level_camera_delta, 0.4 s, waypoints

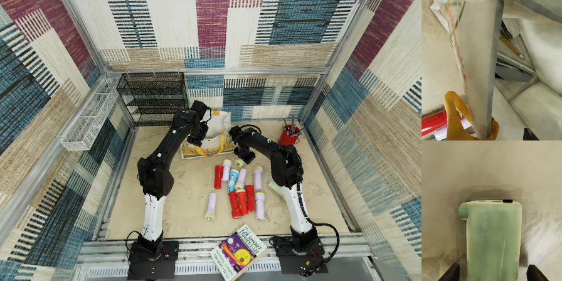R 182 858 557, 18 97 14, 64 -1 -77, 60. L -59 681 561, 15 93 33, 37 -36 85, 55. Camera 880, -1 78 63, 100 2 0

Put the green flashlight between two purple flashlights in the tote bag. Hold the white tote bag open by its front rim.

R500500500500500500501 L499499498500499500501
